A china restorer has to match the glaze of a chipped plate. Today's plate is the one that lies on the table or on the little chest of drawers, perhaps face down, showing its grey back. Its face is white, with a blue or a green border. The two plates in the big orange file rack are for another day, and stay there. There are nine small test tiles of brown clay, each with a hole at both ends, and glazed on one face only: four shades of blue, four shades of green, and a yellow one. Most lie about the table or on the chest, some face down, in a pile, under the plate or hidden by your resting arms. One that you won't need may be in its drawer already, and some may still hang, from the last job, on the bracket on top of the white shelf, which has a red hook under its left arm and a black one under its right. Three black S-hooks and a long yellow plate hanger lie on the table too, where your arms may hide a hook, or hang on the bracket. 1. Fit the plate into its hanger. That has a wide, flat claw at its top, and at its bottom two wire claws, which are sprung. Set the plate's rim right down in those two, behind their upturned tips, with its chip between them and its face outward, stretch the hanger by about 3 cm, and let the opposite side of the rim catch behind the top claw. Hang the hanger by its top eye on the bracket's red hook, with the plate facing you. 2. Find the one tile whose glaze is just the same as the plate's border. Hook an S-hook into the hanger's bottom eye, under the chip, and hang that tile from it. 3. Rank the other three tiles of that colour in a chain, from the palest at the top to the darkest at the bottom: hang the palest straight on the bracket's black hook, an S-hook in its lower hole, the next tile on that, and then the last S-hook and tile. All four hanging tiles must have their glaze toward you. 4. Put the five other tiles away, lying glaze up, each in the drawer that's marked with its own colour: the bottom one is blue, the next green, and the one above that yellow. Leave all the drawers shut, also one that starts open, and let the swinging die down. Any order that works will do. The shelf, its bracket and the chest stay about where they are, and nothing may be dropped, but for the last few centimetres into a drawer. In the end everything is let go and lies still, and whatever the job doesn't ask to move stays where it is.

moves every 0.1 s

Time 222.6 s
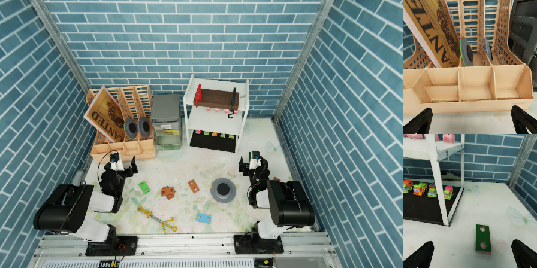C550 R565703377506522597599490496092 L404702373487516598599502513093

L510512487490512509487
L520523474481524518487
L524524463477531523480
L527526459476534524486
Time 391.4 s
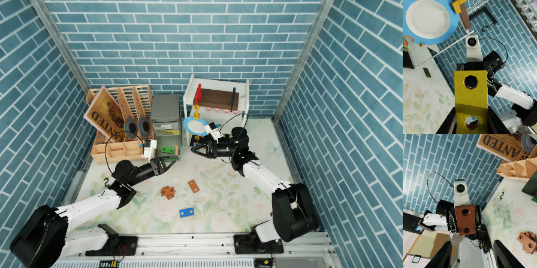C550 R494659355400508503509589545051 L477661346589492545516413453033

R566534492497508475500 L453573491484493543500
R564539493496509470500 L453579491482492546500
R567548498494511465500 L452578493481491546500
R573557504492514460500 L450573492482490546500
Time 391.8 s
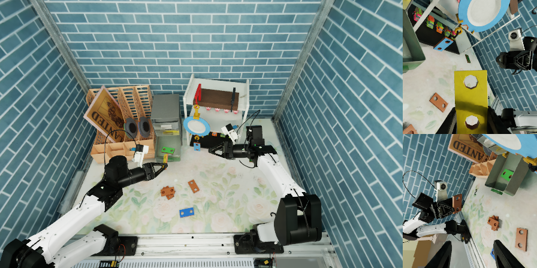C550 R513667359407532517536583542051 L463678346579532553554423467033

R575563508490516458500 L446569493483489546500
R570562508489515459500 L444566493484488546500
R566556511490514461500 L443563494485488545500
R567549520492515461500 L442562495486487545500
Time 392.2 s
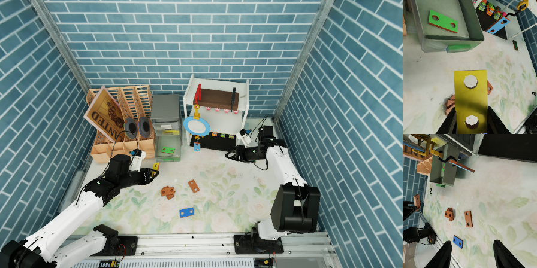C550 R535686365431567527572565524051 L449695345551567554584449484033

R568546526492516462500 L442558496487487544500
R569544530492518462500 L443553498489487544500
R569541533493519463500 L450549500491489538500
R569539536494519463500 L456547501493491533500
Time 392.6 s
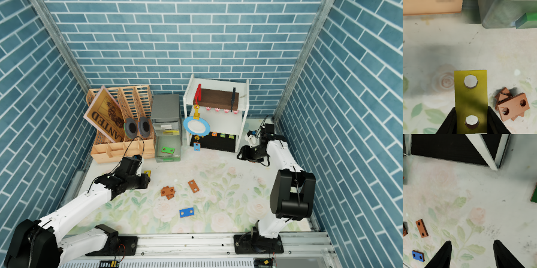C550 R554702373464589528593536507051 L434712345515587547599485498033

R563533536495518466500 L466546500495493521500
R557528535496517469500 L475548497496496512500
R545521529498514475500 L483537495498497506500
R536516524498511480500 L489524497499498503500
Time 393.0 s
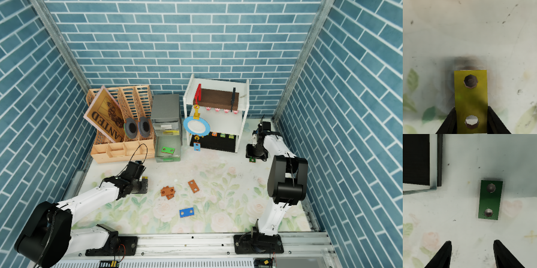C550 R569713382495597525599507493051 L428725344502591542600498501033

R523507516500508487500 L493514499
R514499511501505492500 L494514498
R508495506501504496500 L492514494498497502500
R504494505501503498500 L492513493497497502500
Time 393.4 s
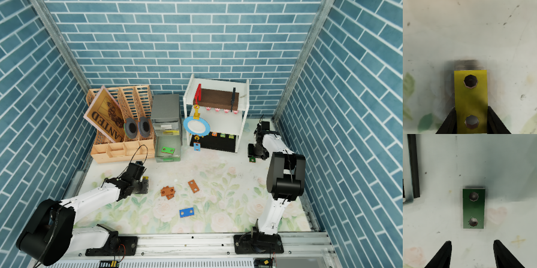C550 R573715384503597524599500489051 L428726345502590544600498500033

R502494504 L492509494497497502500
R502495504 L492509494497497502500
R501496502 L492509493497498502500
L492509493497497502500
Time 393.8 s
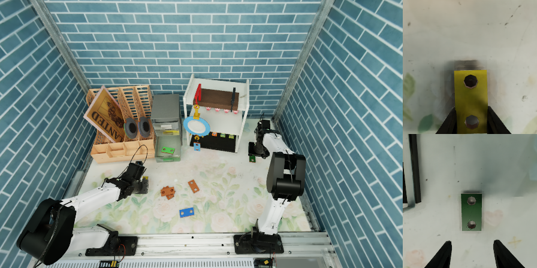C550 R574714386505596526599499487051 L427727345501590544600498501033

R499501498 L493508493497498502518
R499502497 L496506495498498501518
R499501498 L498503497499499500512
L499502498
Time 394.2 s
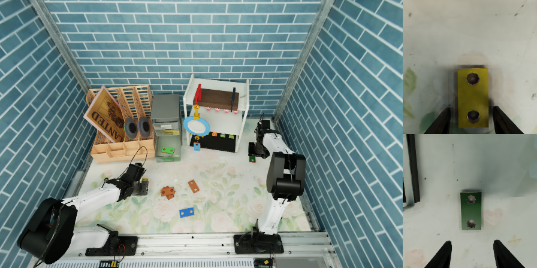C550 R574714385505597525599499487051 L426728343500590543600500502051

hold
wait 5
R501510505501500500500
R501518509502500500500
R502524512
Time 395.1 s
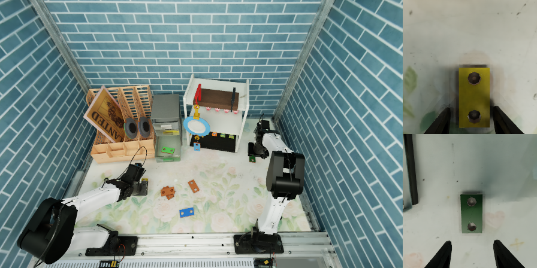C550 R574716387505597525599499487051 L426729343499590543600499503051

R501519509
R501517506
R501516503
R501517502
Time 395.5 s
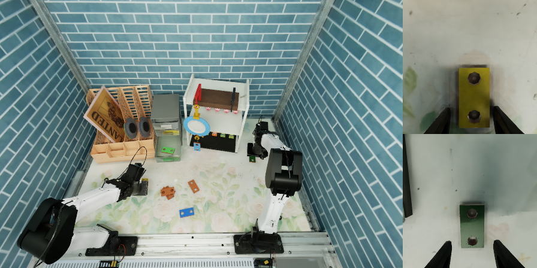C550 R574720389505596526599499487051 L426729343499590543600499503051

R501518500
R501517499
R501513499
R501513498
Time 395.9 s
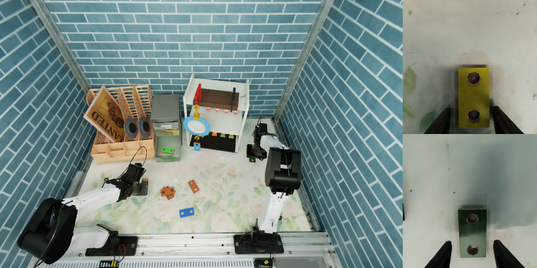C550 R574724390505596527599499487051 L426729343500591543600499502051

R500513498499500500500
R500514497
R500512497
R500508497
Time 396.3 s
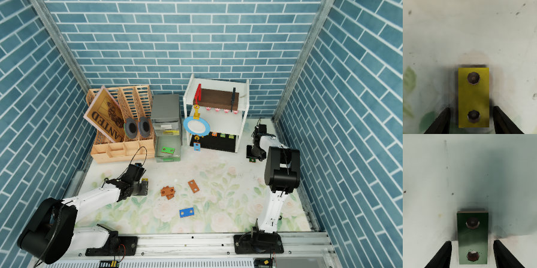C550 R574726390505597526599499487051 L426729343500591543600499502051

R501506497
R501506497
R500506497
R500506496
R500505497499500500495
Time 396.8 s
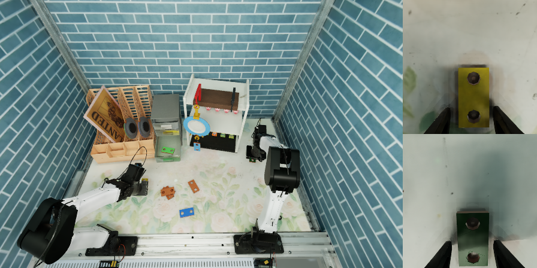C550 R574727390505597526599499487051 L426729343500591543600499502051

R501503498500500500495
R501501500500500500490
R501501500500500500490
R501500500500500500490
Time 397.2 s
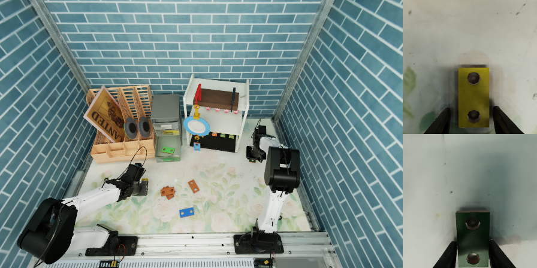C550 R574727389505597526599499487037 L426729343500591543600499502051

R501500500500500500490
R500500499500500500490
R500500499500500500490
R500500500500500500495
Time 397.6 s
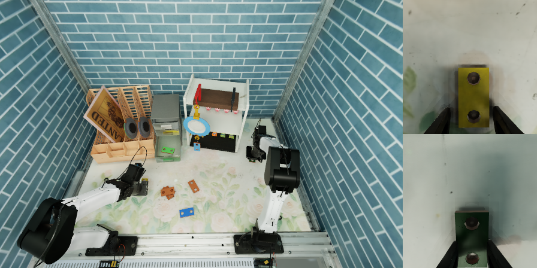C550 R574727389505597526599499487034 L426729343500591543600499502051

R500500499500500500495
R500500499500500500495
R500500499500500500505
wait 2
R500483495500498500500 L499491492498500501500
R501466490500495500500 L498483484497499502500
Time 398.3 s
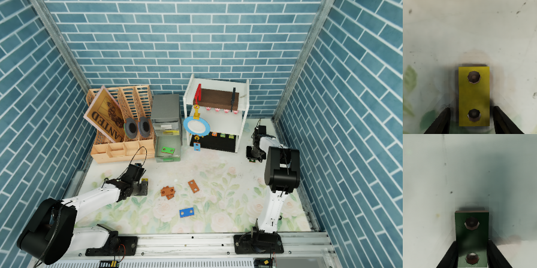C550 R574727389505597525599499487034 L426728342500591542600499503051

R500465464502488498500 L500473484499500501500
R499465442505481497500 L502466489501500500500
R478470435506478496500 L501474495
R457473447508476496500 L500485497
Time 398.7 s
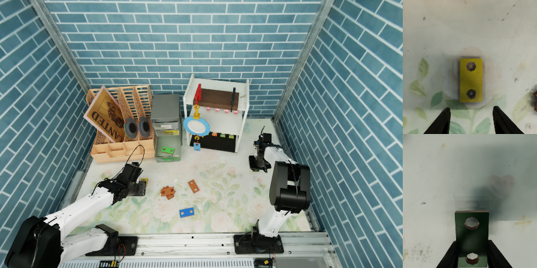C550 R572720369504597525600496502034 L426720339501590544600497502051

R435473473509474496500 L499495497498499502500
R424473486509474496500 L499496498
R423473496508476496500 L500495501
R425474497507478496500 L500494502
